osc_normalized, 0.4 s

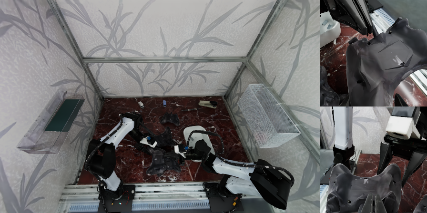R 148 20 194, 1 100 -8, 100 -1 3, 2. L 189 104 165, -46 -64 -62, -83 56 3, 51. Camera -82 64 912, 62 -2 -79, -2 -100 0

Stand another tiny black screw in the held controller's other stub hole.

[0.005, 0.014, -0.053, -0.031, 0.028, 0.008, 1.00, 0.001, -0.004, -0.002, 0.004, 0.001, -0.003, 0.74]
